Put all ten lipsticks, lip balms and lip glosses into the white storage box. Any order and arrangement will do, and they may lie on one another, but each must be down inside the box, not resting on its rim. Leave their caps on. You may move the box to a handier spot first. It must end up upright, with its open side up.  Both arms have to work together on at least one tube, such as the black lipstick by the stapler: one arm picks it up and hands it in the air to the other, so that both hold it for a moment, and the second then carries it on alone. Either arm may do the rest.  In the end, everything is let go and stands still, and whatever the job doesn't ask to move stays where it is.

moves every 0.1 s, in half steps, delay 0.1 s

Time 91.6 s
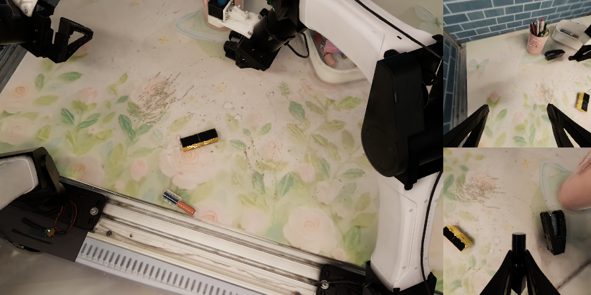C566 R510654368462590519547502588020 L431630366547563562581498441092

R644452588501530498490
R646478582499528498490
R645496580504526499490
R642500583511526501490
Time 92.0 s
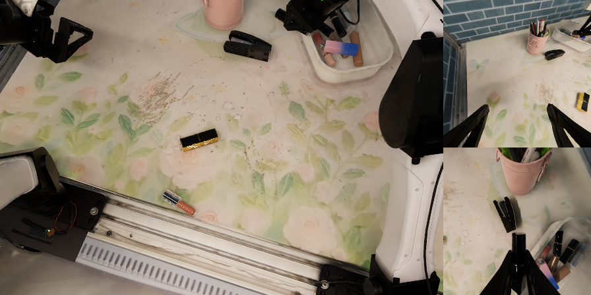C566 R531648383466590528562500578020 L431630366547563562581498441092

R626522579513522500490
R608540576513518500490
R568558559508508500490
R538564543504502499490
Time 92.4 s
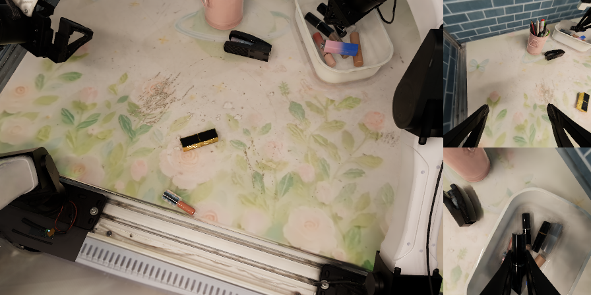C566 R556659396472590533575500566020 L431630366547563562581498441092

R515546529502498499490
R501524523502496499490
R499506519
R500510508
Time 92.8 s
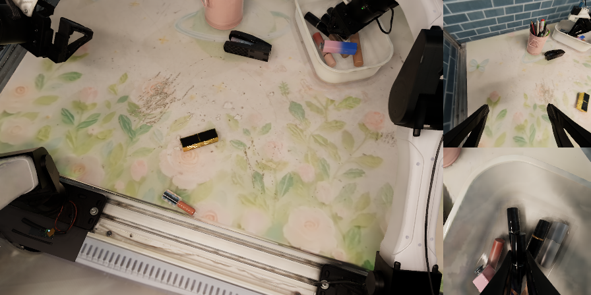C566 R559669400472590532577501564020 L431630366547563562581498441092

R500508500499496498514
R499508498499496498512
R499508498498496499510
R499508498
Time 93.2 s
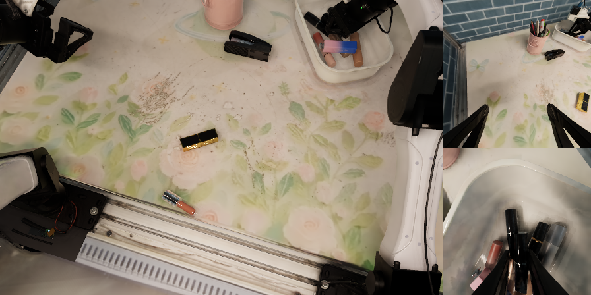C566 R559669400472590533577501564031 L431630366547563562581498441092

R499506498
R501508496
R500506494
R500506494
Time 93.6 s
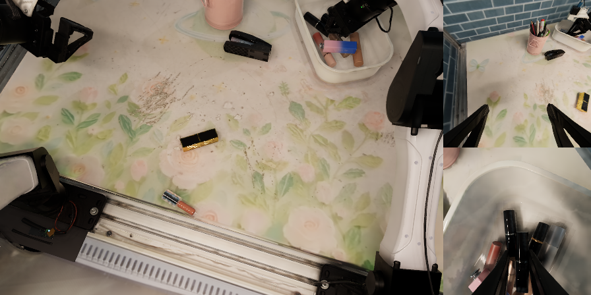C566 R559669401472590533576501565031 L431630366547563562581498441092

R500506494
R500506494
R501506496
R501506496
